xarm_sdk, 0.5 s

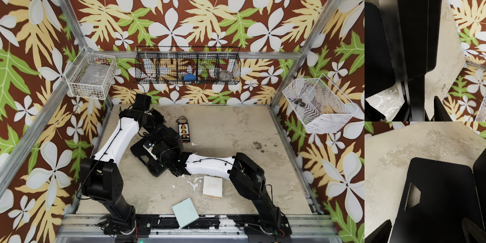R 291 207 102, 52 56 -64, 79 -61 11, 94. L 409 163 212, 45 -46 -77, 54 -55 64, 31. Camera -117 67 883, 63 0 -78, 0 -100 0
right.set_servo_cartesian([290.6, 206.8, 101.8, 170.2, -49.6, 59.8])
right.set_gripper_position(846)
left.set_servo_cartesian([408.8, 162.5, 212.2, 140.4, -0.2, 44.1])
left.set_gripper_position(279)

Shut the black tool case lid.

right.set_servo_cartesian([238.4, 71.3, 96.3, 182.6, -48.8, 52.6])
right.set_gripper_position(847)
left.set_servo_cartesian([406.8, 163.3, 210.2, 141.0, 0.2, 44.2])
left.set_gripper_position(277)
